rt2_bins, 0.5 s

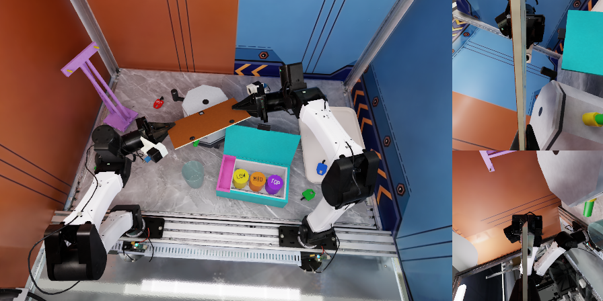R 322 -27 312, -13 97 -19, -29 -22 -93, 3. L 262 171 283, 49 -87 6, -29 -22 -93, 3. Camera -141 -9 913, 46 1 -89, 6 -100 2

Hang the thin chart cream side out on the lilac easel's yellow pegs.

0 126 127 126 127 130 129 155 128 128 128 128 129 128 255
